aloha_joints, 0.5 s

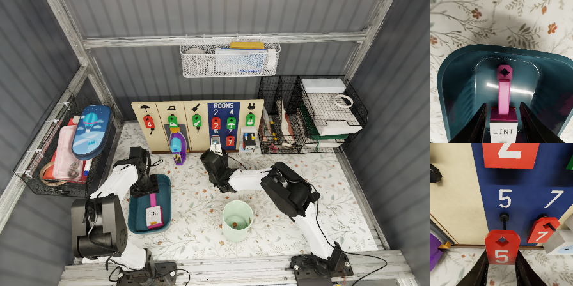R joints 48 131 83 24 48 18, 470 44 106, 96 -3 -29, -3 -100 0, 35. L joints 4 90 57 -48 -3 -9, 294 329 67, 13 4 -99, 22 -98 -1, 47. Camera -112 57 900, 61 -1 -79, -4 -100 -2
[0.066, 1.573, 0.995, -0.846, -0.049, -0.158, 0.52, 0.844, 2.294, 1.448, 0.426, 0.837, 0.308, 0.39]

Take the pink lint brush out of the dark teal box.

[0.066, 1.573, 0.995, -0.846, -0.049, -0.158, 0.51, 0.829, 2.305, 1.465, 0.417, 0.820, 0.305, 0.00]
